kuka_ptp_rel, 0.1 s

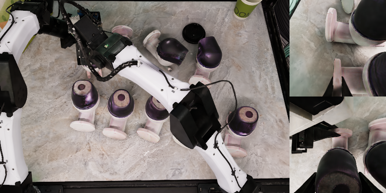R joints 47 139 128 -46 9 36, 430 119 115, 50 30 -81, 20 -95 -22, 70. L joints -4 141 120 -52 42 71, 523 157 63, 17 -68 -71, -98 -18 -7, 12. Camera -1 -21 828, 37 -3 -93, -1 -100 2

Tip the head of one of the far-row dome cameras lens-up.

R: PTP_REL {A1 -0.05, A2 -0.07, A3 -0.09, A4 0.02, A5 0.02, A6 0.02}
R: GRIP(47.6)
L: PTP_REL {A1 0.02, A2 -0.05, A3 -0.16, A4 0.11, A5 0.01, A6 0.03}
L: GRIP(0.0)
